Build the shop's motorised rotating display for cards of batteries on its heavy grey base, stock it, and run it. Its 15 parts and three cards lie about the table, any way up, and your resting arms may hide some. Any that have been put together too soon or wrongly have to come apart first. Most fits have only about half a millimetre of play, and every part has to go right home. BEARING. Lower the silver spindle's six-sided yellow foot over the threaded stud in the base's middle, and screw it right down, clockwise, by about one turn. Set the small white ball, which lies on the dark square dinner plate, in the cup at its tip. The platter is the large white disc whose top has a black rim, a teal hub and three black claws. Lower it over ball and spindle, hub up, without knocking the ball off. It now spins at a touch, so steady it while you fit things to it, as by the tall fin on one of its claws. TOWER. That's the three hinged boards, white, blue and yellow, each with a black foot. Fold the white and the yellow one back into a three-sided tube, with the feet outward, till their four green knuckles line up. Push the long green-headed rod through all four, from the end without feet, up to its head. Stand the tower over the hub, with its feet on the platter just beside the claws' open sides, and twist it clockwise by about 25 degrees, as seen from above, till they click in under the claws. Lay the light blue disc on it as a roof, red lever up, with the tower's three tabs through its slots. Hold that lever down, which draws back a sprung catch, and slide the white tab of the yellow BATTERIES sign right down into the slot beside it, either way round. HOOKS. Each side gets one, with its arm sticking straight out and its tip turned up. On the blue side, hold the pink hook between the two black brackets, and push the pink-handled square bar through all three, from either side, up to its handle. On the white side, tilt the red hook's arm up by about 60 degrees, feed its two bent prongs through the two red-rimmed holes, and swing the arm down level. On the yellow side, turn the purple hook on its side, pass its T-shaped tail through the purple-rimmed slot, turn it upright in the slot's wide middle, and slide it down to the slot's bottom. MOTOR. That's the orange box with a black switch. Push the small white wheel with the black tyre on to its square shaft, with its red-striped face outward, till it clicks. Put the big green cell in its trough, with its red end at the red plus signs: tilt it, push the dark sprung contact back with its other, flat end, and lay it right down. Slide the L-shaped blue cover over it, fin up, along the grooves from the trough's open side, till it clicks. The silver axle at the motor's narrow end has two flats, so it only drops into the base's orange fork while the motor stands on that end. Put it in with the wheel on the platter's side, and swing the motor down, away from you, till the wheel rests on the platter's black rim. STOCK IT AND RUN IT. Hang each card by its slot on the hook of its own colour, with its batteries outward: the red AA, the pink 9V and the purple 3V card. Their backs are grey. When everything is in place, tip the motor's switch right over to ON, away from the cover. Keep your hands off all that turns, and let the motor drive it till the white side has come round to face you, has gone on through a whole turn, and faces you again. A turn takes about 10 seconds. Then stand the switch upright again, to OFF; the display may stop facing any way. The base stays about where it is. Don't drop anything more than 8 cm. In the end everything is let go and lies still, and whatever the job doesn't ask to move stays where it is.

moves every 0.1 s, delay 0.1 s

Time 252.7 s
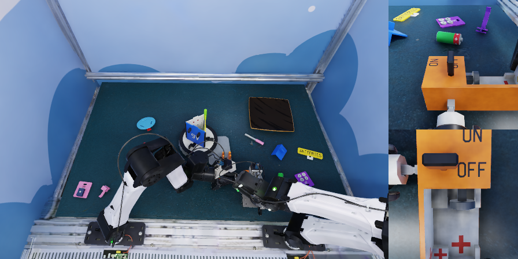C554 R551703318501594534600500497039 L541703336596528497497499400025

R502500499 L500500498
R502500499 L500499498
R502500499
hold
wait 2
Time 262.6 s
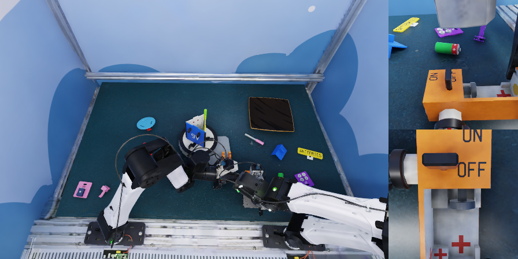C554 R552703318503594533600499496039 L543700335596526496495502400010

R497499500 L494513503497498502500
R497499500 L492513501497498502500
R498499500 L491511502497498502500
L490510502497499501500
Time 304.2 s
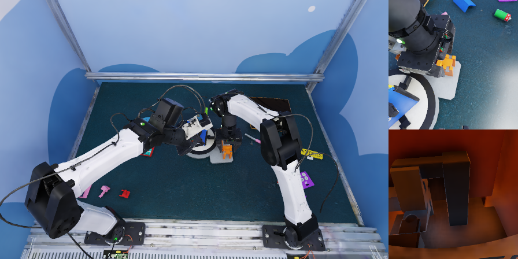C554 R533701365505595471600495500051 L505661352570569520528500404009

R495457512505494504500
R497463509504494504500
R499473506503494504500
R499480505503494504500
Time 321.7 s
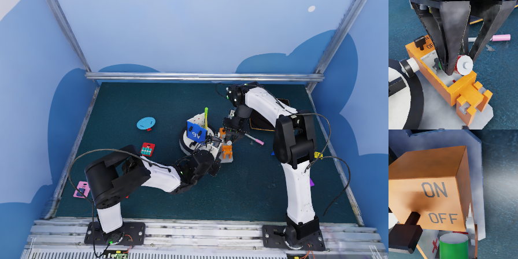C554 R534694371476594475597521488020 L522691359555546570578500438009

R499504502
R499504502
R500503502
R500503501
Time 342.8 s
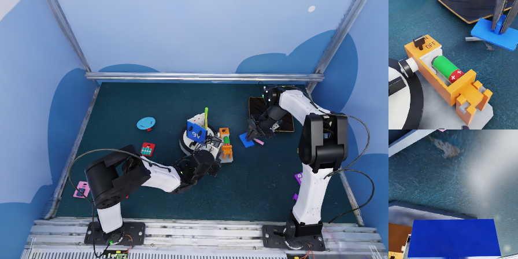C554 R552692373453587487534504406005 L522691359555546569578500438009

R485504510494525504496
R489502508496519503496
R493501506498512503496
R495501503499507502496
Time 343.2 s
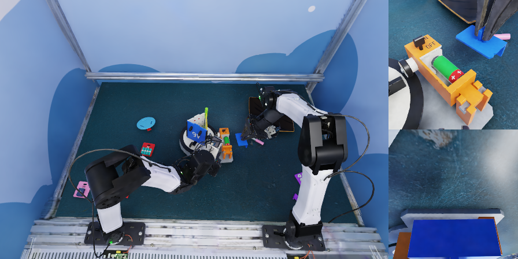C554 R548693375449585493511498401005 L522691359555546569578500438009

R497501502499504502496
R498501500
R498501499
R498501499
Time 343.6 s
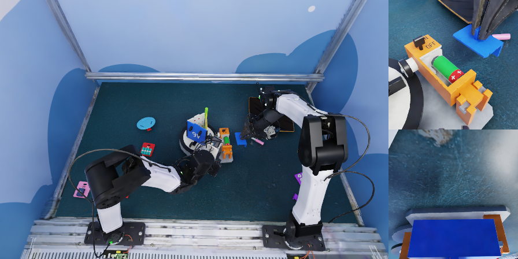C554 R548693375448585495506498400005 L522691359555546569578500438009

R499501499
hold
hold
hold
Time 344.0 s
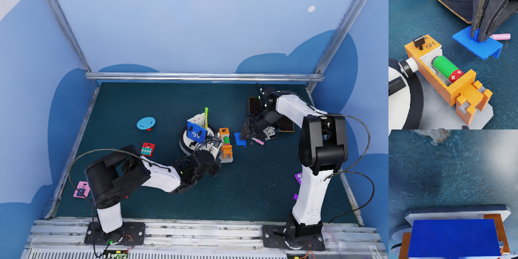C554 R547694375447584495506497400005 L522691359555546569578500438009

hold
R500501500
R499502500
R497503499
R495504499
R494505499
R493504500
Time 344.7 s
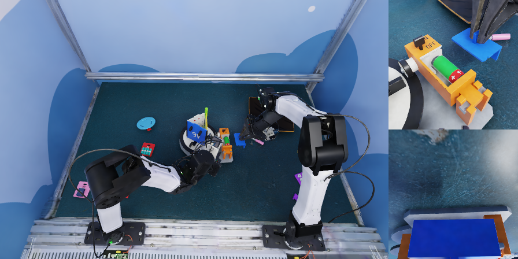C554 R547694375447584495505497400005 L522691359555546569578500438009

R494503500
R494503500
R495503500
R497502499
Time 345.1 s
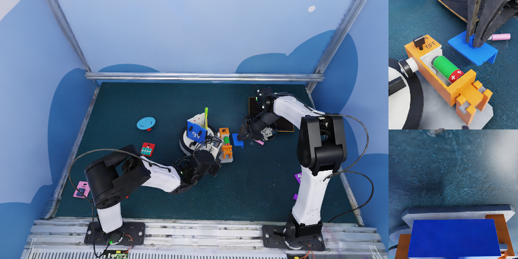C554 R545695375446584495506498400005 L522691359555546569578500438009

R498502500
R499502500
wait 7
R499502500
R499502500499499499496
R498502500
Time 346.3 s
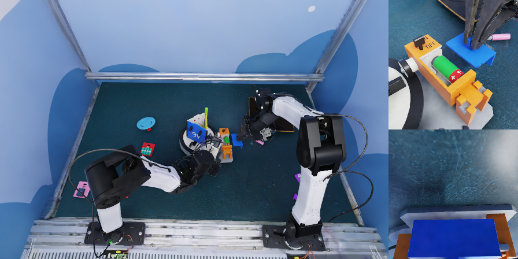C554 R544695375446584495506498400005 L522691359555546569578500438009

R498502500
R498502500
R498502500
R498502500
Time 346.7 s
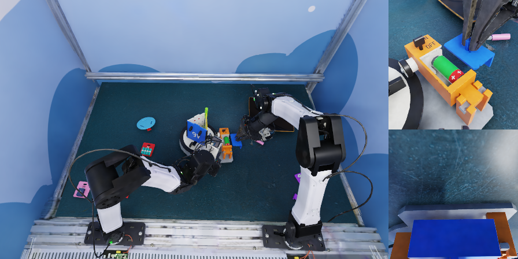C554 R543695375446584495507498400005 L522691359555546569578500438009

R498502501
R498502501
R498501501
R498501502
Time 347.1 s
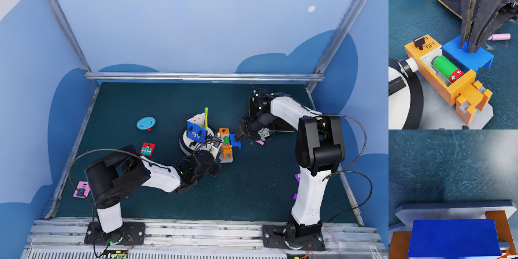C554 R542695374447584494507497400005 L522691359555546569578500438009

R498501502
R498501502
R497501502
R497501502
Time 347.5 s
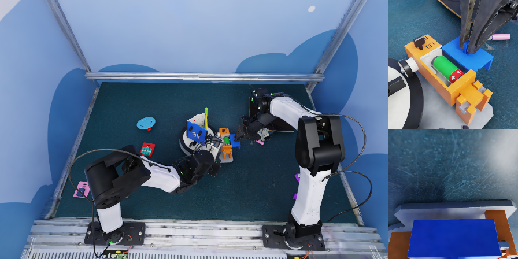C554 R542695374447585494506497400005 L522691359555546569578500438009

R497501502
R498501502
R498501502
R499501502
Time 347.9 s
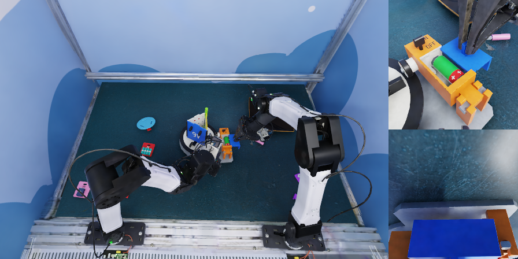C554 R541695374447585494506497400005 L522691359555546569578500438009

hold
hold
hold
hold
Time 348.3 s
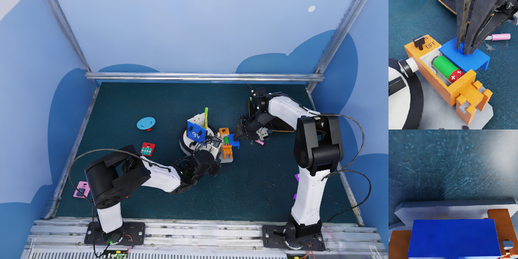C554 R541695375447585494507497400005 L522691359555546569578500438009

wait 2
R500501500
R499501500
R497501500
R496501500500500501496
R494501499
R493501499
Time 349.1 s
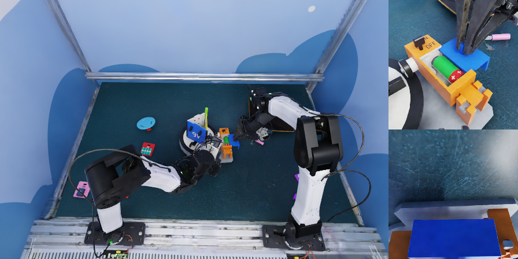C554 R541695375447585494506497400005 L522691359555546569578500438009

R492501499
R492501499
R492501499
R492501499
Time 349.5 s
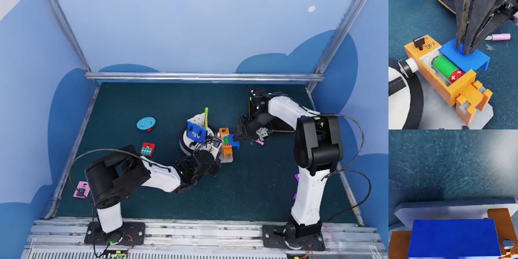C554 R540695375447585494506496400005 L522691359555546569578500438009

R492501498
R492501498
R492501498
R493501498
R495501499
hold
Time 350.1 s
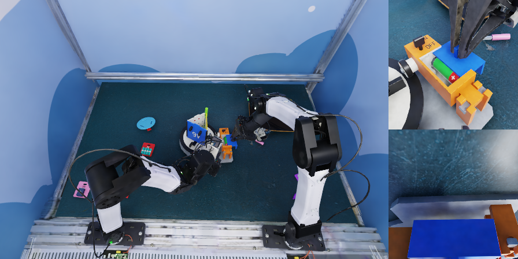C554 R538695374447585494507497400005 L522691359555546569578500438009

R505501500
R505501500
R504501499
R504501499
R504501499
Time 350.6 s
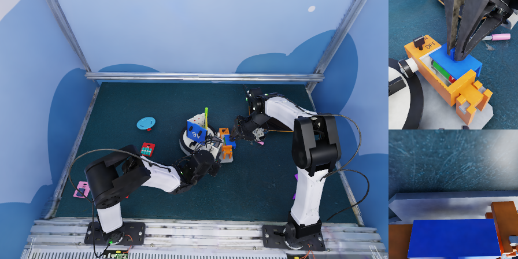C554 R537695374446584494507497400005 L522691359555546569578500438009

R503501499
R502501499
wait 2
R501500499
R500501499
R498501499
R497501499501500500496
R495501499
R494500499
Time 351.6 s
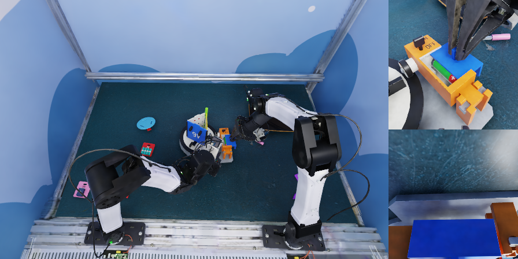C554 R537695374445583494507497400005 L522691359555546569578500438009

R493500500
R492500499
R490500498
R489500498
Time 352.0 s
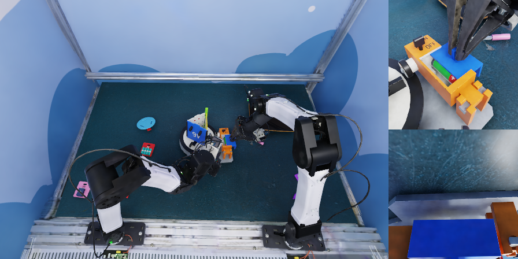C554 R537695374445583494506497400005 L522691359555546569578500438009

R488500498
R489500498
R491500498
R492500498
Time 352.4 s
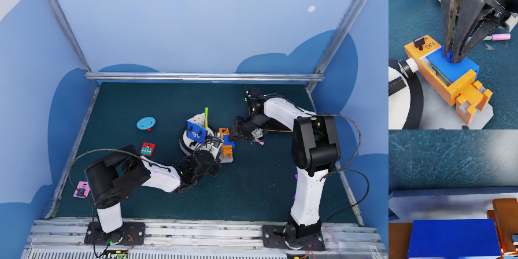C554 R535695374445583494506497400005 L522691359555546569578500438009

R492500499
R493500499
R493500499
R493500499
R493500499
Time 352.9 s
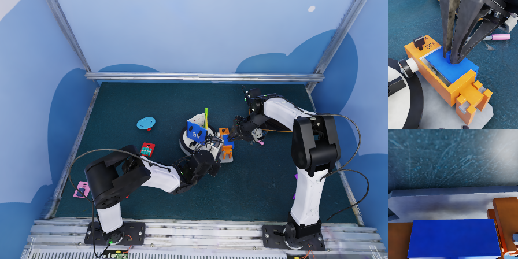C554 R535695374445583494506497400005 L522691359555546569578500438009

R494500499
R495500499
R497500499
hold
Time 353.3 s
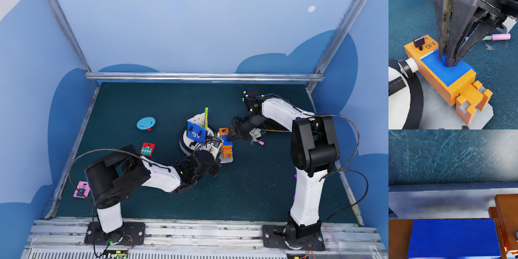C554 R533695374446584494506497400005 L522691359555546569578500438009

hold
hold
R501501500500499500514
hold
R500501500499500500509
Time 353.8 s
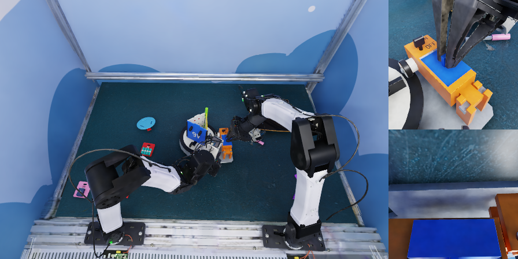C554 R533695374446584495506497400012 L522691359555546569578500438009

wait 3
R504499502
R506497503
R510490503
R512484503
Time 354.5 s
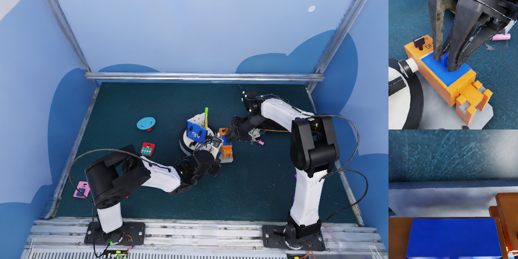C554 R533695374446584494507498400017 L522691359555546569578500438009

R517475504
R519469504
R516471502
R512474500
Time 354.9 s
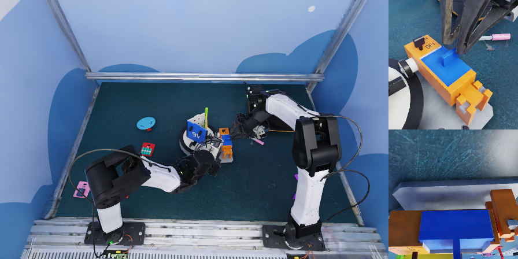C554 R537691375446584494506496400017 L522691359555546569578500438009

R506479499
R503482499
R502484501
R502485502503500501500
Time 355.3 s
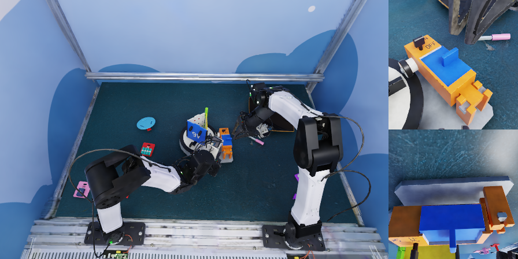C554 R539689374447584492507495400017 L522691359555546569578500438009

R502485503503501501500
R502485503504501501500
R501485503504501501500
R501487503503501501500
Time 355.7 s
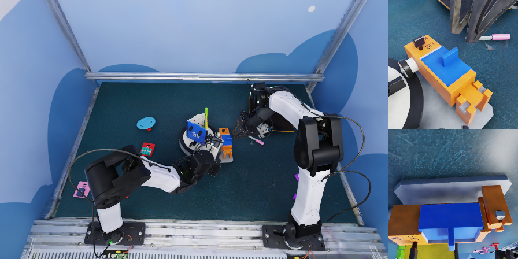C554 R539688374447584492507495400017 L522691359555546569578500438009

R500492502
hold
R500502499
R500502499
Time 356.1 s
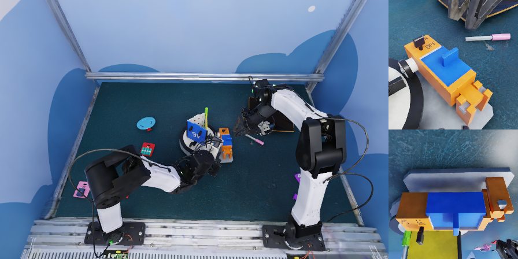C554 R540685375446584495506498400017 L522691359555546569578500438009

R500502499
R500502499
R500502499
R500502499
R500502499
R500502499
R500502499
R502502499502497499500 L492500503500499502500
R504502499505495499500 L484499506500498504500
R510501499512488497500 L465498510499497510500
R515499501520481495500 L448495514499497515500
R521496504529474493504 L434492514498497518500
R523496506535469492500 L428493511497498520500
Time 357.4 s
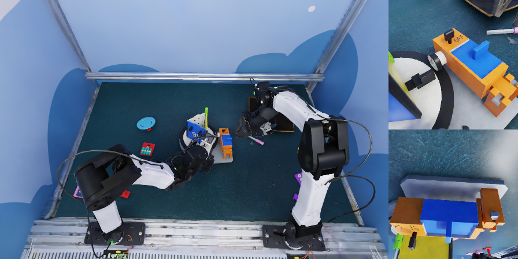C554 R542686373449586496516506402017 L511690364548550572581506442009

R525499507538465491505 L425500503494500523500
R526501509539463490500 L423504498492501524500
R525504512541462489500 L423507492490502523506
R525505514542462489500 L423508487488503522506
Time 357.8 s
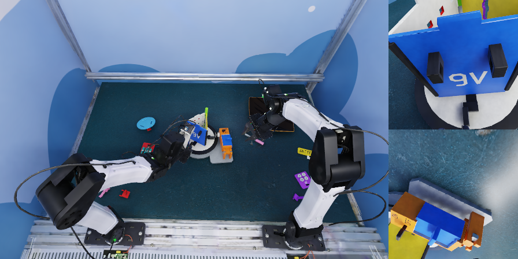C554 R550686371455589508546531417022 L487685370534558574583519447010

R524506515543462489500 L425509481486504521505
R524505517543461489500 L426510477485505520500
R523505518544461489506 L427513473484505518500
R522504519545460489506 L429516470482506516500
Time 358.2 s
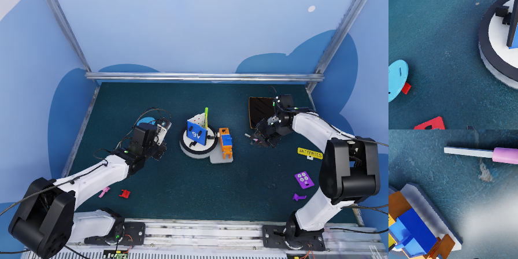C554 R559690370458588523572548450024 L461683370519568571581530450016

R520503518545460490500 L432520467480507514500
R518500519546459491500 L435521465480508512500
R516500518546458491500 L439519462480509509505
R515501517546458491500 L443513461482510506505
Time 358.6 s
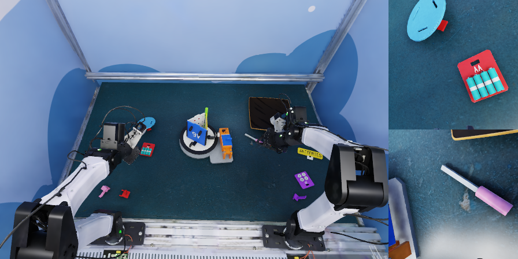C554 R568695371456582537587549494028 L434688364505581559579533448017

R514503516546458491500 L448508458483510503505
R513507514545459491500 L452506454484511500500
R511512512542460492500 L459507447484511496500
R509514509540462492500 L464507442484512493500
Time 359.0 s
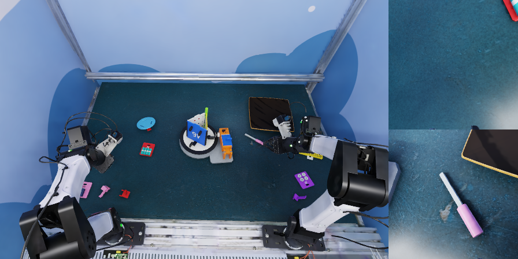C554 R576699372449571548585535539028 L410691353499589545578529445023

R507511508536465493500 L475507437486512488500
R505509506533469494500 L483505434489511485500
R501504505527475496500 L503510437496509479505
R500499507522481498500 L519516442502507474505
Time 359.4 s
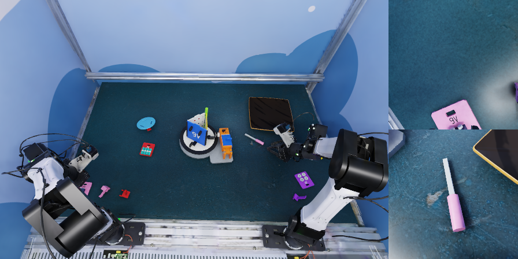C554 R580705372440563549571515569028 L393694334503595532581516443024

R497495508517487499500 L540522460511504473500
R496494508512491500500 L554526476517501473500
R496496506508494501500 L552517494517501479500
R496497506506496502500 L539506506516500485500
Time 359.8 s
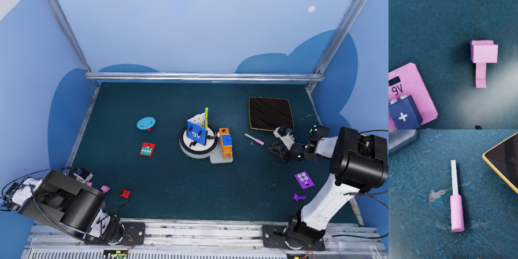C554 R580705373436559550563503577028 L398702318522590536585501447027

R497497506504497503500 L523497510513500491500
R497498505503498502500 L516495508510500493500
R498498503502498502500 L513495506507500494500
R499499501 L513495505505500494500
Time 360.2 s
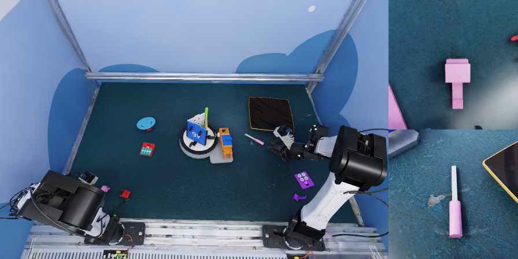C554 R580704374434556550561501579028 L402704319527586544584501446027

L514496504504500494500
L514496503504500493500
L513496502503500494500
L510496501502500495500
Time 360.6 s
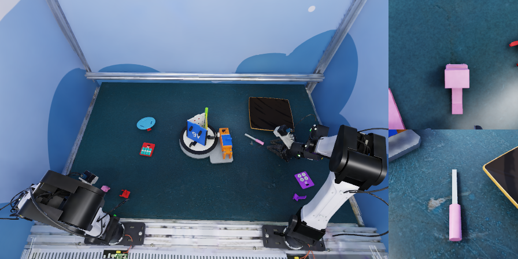C554 R580704374433555550560500580028 L403703320529584546584501446027

L508498500501500496500
L505499499
L502500499
hold
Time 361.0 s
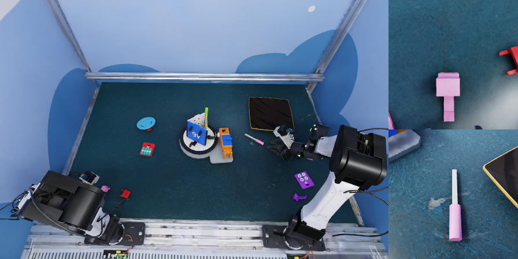C554 R580704374433555550560501580028 L406703320532582548584499446027

hold
hold
R497502502 L500504502
R493503503 L501508504
R490506507 L501512507
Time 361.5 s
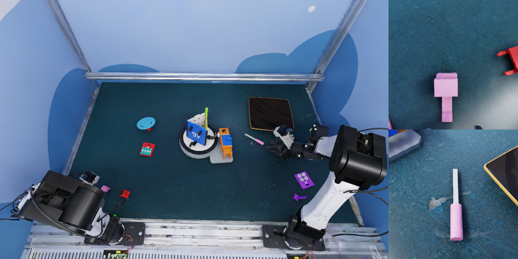C554 R580704374433555550560501580028 L406703320532582547584498446027

R489508509 L499514509499500501500
R490510508 L496513510
R494508507 L494511509500499503500
R496507506 L493509508501498503500
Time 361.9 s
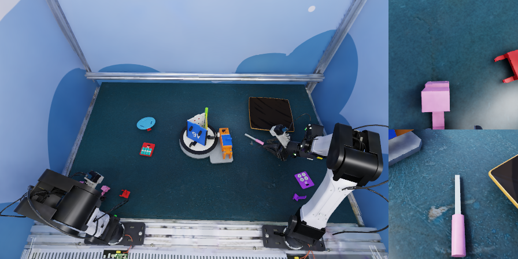C554 R576706376432554549559502580028 L409707321535582546583495444027

R496507506500502497500 L494509508501498503500
R495509506499502497500 L495509509501499503500
R496509504499502497500 L495508508
R497508504499502498500 L494506507501499503500
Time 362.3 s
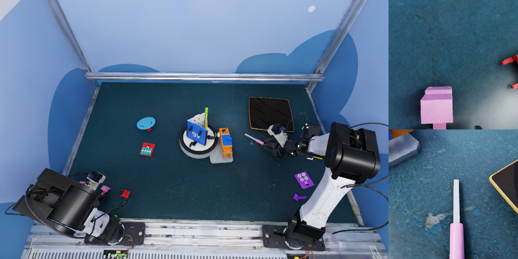C554 R574707378432554549559501581028 L409709323534582546583496445027

R499507504500502498500 L494505507501498502500
R499506503500502498500 L495504506
R500505502500502497500 L495504504
R500504501499502497500 L495504502
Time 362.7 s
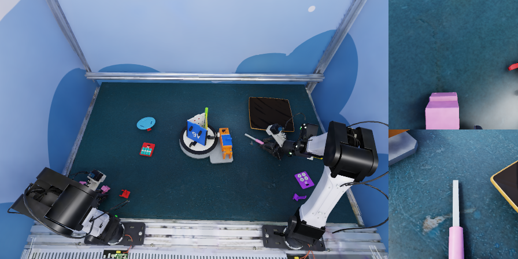C554 R574708379432554550560501580028 L409710324534581547584497445027

R501504500499502497500 L496504502
R501504500 L496504501
R501503500 L496504501498500503500
R500502499 L496504500498500503500
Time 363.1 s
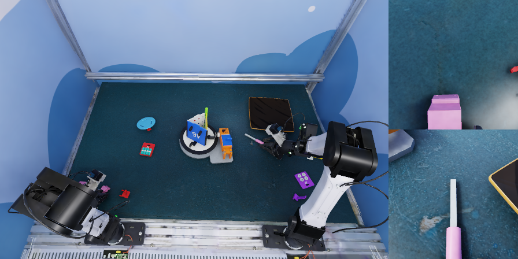C554 R574708379433555550560501580028 L409710325534581548584497446027

L496504499498500502500
R500501498 L496504497498500502500
R500501498 L497504497498500502500
R500501498 L497504497498500502500
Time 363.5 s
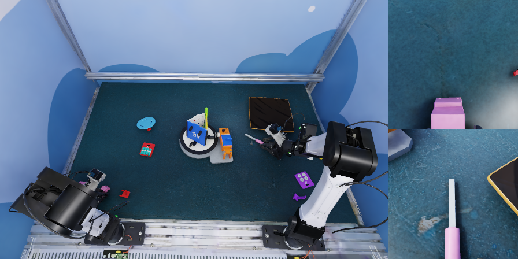C554 R574708380434555551561500579028 L409710325534581548584498446027

R500501498 L497504497498500502500
R500501498 L497504497498500502500
R500501498 L497504497498500502500
R500501498 L497504497497500502500
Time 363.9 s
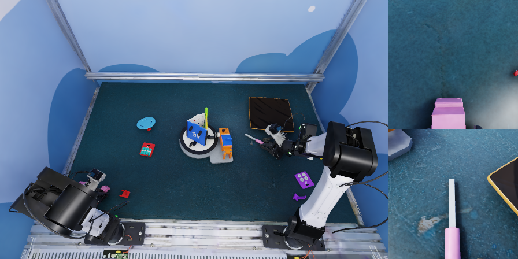C554 R574708380434555551561500579028 L408710325533581549584498446027

R500501498 L497503497
R500501498499499501495 L497503497498500502493
R500501498499500501495 L497503497498500502493
R500501498500500501482 L499503497497500501483
